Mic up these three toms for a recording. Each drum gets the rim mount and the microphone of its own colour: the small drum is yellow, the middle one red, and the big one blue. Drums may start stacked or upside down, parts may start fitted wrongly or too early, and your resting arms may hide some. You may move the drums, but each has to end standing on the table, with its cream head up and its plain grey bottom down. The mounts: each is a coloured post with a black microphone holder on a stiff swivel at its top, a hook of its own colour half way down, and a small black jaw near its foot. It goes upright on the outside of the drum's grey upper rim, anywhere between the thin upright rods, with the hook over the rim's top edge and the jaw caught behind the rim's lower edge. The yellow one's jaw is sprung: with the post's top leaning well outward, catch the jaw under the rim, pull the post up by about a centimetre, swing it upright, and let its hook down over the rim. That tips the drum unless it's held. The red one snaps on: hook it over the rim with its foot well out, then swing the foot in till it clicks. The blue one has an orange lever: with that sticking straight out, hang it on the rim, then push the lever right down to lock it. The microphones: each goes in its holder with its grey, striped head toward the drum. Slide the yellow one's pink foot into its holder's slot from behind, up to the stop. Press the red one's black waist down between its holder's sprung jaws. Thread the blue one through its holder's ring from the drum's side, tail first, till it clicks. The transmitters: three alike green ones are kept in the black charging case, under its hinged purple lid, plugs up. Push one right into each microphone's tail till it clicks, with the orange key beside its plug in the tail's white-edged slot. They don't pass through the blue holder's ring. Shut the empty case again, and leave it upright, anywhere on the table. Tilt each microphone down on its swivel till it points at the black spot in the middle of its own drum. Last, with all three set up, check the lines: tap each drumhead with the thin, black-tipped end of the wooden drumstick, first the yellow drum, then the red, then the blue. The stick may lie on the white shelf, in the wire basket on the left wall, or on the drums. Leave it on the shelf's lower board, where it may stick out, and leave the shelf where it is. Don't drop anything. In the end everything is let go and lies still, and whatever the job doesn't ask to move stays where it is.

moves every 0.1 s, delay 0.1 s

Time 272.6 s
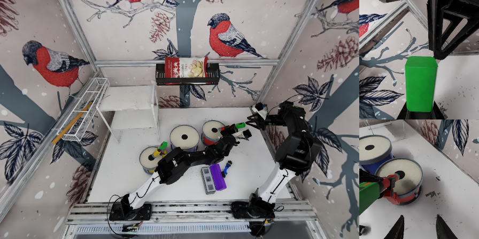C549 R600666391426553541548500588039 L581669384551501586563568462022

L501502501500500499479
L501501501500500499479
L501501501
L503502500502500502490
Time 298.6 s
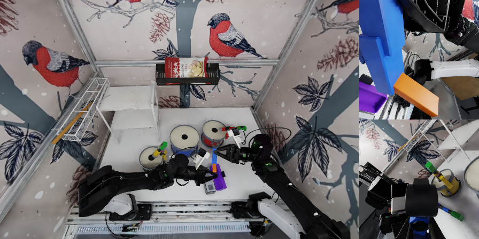C549 R540651332401507513514572568021 L543665310598517497511427433000

L501497502
L500497501
L500498501
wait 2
L499498501501498497500
L499497501501496495500
L498495504501491491500
L497496507501487488500
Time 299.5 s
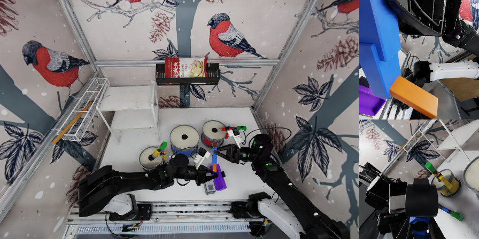C549 R540651332401507513514572568021 L544663310599513500510427432000

L495497509501486488500
L495496512501486488500
L494493514500489491500
L494491515500492493500
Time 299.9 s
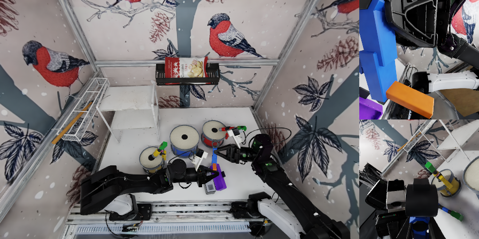C549 R540651332401507513514572568021 L544661312599503510509427432000

L494492515500495496500
L495492516500496498500
L496494513500497499500
L497496508
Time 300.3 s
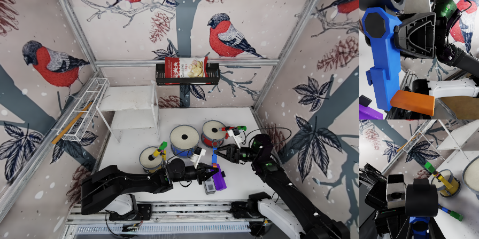C549 R540651333401507514515572568021 L544659314599500513509427433000

L497495507
L497495507
L497495507
L497495507
L497495507
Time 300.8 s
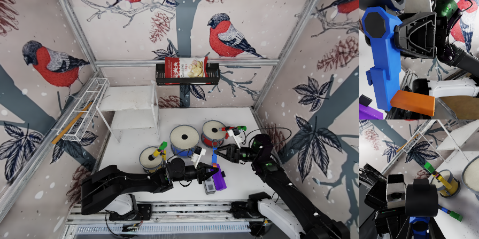C549 R540651333401507514515572568021 L544659315599501513509427433000

L497495506500497498500
R499499498 L497495506500497498500
R499499498 L498495505501497498500
R499499498 L498495505501498498500
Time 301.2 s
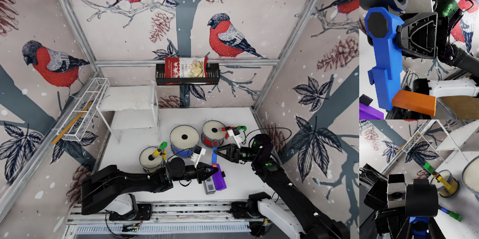C549 R540651333401507514515572568021 L544659315599501513509426433000

R499499498 L498495504501498498500
R499499498 L498495504
R499500497 L498495503
R499500497 L498495503
